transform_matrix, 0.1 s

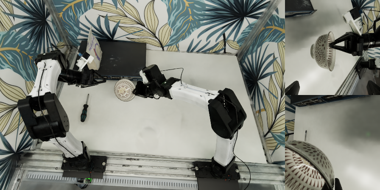R 335 95 118, 25 66 -71, 18 -75 -63, 5. L 313 251 227, 21 -82 -53, -34 -57 75, 92. Camera -131 46 869, 52 1 -86, 5 -100 2
right matrix: 0.951 0.179 0.251 0.335 -0.032 -0.752 0.659 0.095 0.307 -0.635 -0.709 0.118; gripper: 0.005
left matrix: 0.914 -0.344 0.214 0.313 -0.022 -0.570 -0.822 0.251 0.405 0.746 -0.528 0.227; gripper: 0.092

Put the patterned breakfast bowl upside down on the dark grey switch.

right matrix: 0.925 0.261 0.275 0.336 -0.023 -0.686 0.727 0.104 0.379 -0.679 -0.629 0.150; gripper: 0.000
left matrix: 0.914 -0.345 0.214 0.314 -0.021 -0.567 -0.823 0.250 0.406 0.748 -0.526 0.228; gripper: 0.093
